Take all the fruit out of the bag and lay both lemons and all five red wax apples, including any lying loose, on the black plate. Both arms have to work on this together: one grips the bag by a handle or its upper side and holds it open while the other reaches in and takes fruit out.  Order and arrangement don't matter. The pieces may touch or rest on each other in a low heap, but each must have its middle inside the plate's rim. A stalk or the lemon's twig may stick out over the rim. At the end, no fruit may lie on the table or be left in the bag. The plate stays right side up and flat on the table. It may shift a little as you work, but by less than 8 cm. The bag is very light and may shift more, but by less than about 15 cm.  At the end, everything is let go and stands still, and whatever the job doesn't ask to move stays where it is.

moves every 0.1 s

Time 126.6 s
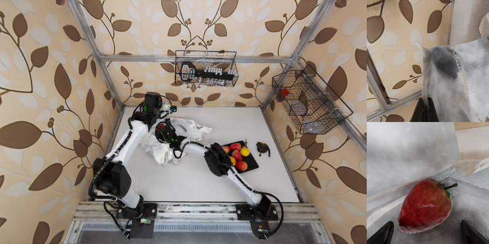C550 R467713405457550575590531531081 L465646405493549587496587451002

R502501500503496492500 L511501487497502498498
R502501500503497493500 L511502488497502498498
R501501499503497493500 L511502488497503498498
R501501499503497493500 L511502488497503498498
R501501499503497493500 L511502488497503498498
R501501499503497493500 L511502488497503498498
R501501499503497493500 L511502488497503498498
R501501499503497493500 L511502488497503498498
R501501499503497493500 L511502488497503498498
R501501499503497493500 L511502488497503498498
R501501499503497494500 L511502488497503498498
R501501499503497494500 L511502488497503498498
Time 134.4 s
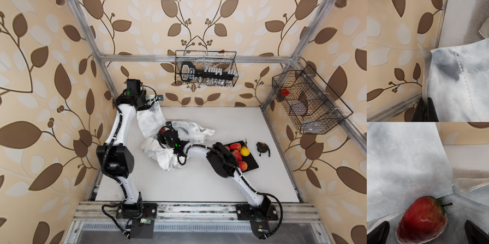C550 R470708399455541579589525538092 L451649415510566574514573433002

R501504500 L499501502
R501504500 L499501502
R501504500 L499501502
R501504500 L499501502
R501503500 L499501502
R498507502500499497500 L499501502
R496510505501498496500 L499501502
R494513507502497494500
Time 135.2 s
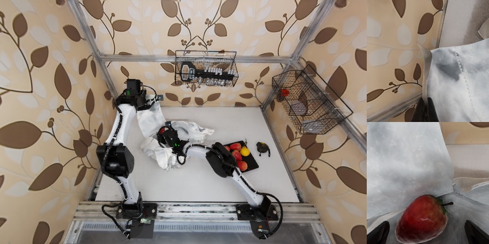C550 R469709400455541579589523539092 L452649415511566574514573433002

R493513507502497493500
R493513506501497493500
R493513505501496492500
R495511502501497494500 L499502499
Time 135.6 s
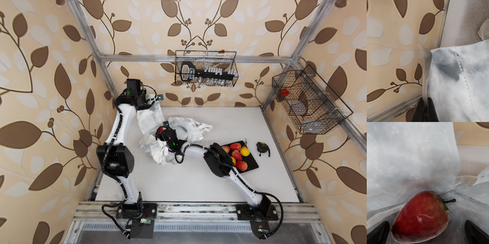C550 R467712403455541579589518541092 L451648416510565575514574434002

R498509501500498496500 L499503498
R500508499499498497460 L500503498
R500506499499499498460 L500503498
R499504499499500500460 L500504498
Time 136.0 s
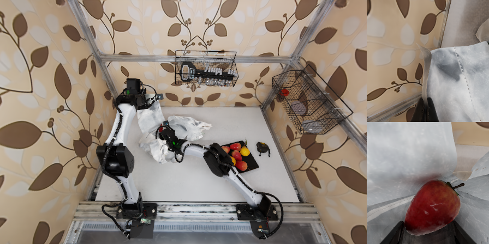C550 R467713404457543579590516540053 L451647416510565576515574435002

R496505495500497498471 L499507498
R496505495500497498477 L499508498
R496506495501496497487 L499511500498502503498
R500499487500492495491 L499512501498503503498
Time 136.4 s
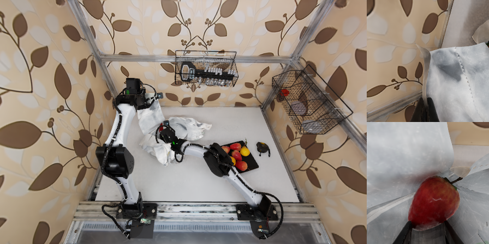C550 R468712404458542580591518538036 L451646415509564576519574435002

R505491479499488493491 L499512501498503503498
R514481467498484491492 L499512501498503503498
R519470457497480488490 L497512503499503504498
R524464445496476487490 L492512504499502505497
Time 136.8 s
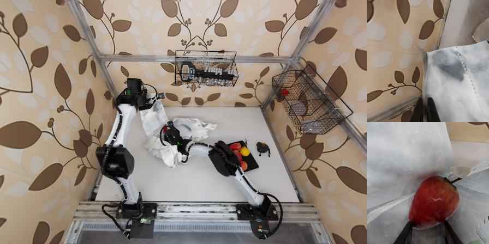C550 R476711400459547578591515539035 L455646414514565575520572433004

R526458435497474488490 L488511506500500507500
R527452428498473489490 L484507509502499509494
R524445425499471491504 L479501514506498512493
R519440427501471493500 L473493521511497515491
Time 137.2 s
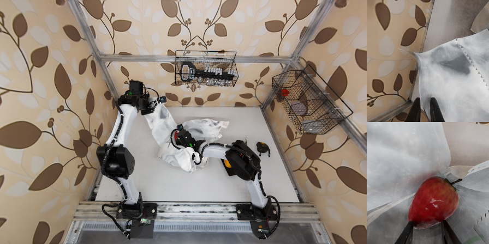C550 R498708384463564567590505544033 L461653407525574563523558422012

R515436429502471495500 L467485529516496518489
R503439438504471498500 L462480535520495520487
R493443445505471500500 L455476541523493523486
R478449456506471503500 L448474547526491525485
